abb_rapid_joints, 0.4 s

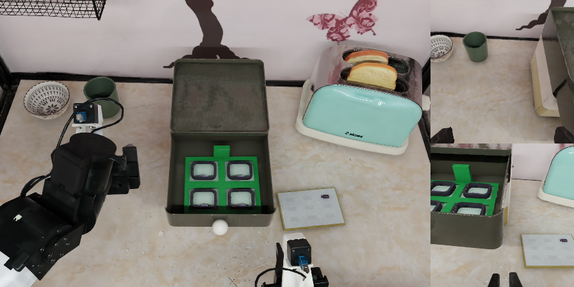R joints 69 54 29 -11 58 31, 218 -126 191, 94 11 -32, 12 -99 1, 10. L joints -30 73 69 -33 -27 -20, 357 179 282, 84 3 -54, 4 -100 1, 78. Camera 5 0 867, 54 -1 -84, 1 -100 2
T_ROB_R: MoveAbsJ [69.4,53.9,29.3,-11.3,57.8,30.7], vmax, fine, tool0;
T_ROB_R: g_MoveTo 10.0;
T_ROB_L: MoveAbsJ [-30.1,73.3,69.5,-33.5,-26.5,-20.4], vmax, fine, tool0;
T_ROB_L: g_MoveTo 77.6;

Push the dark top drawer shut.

T_ROB_R: g_MoveTo 9.2;
T_ROB_L: MoveAbsJ [-29.9,73.0,68.4,-33.2,-24.9,-19.6], vmax, fine, tool0;
T_ROB_L: g_MoveTo 78.7;
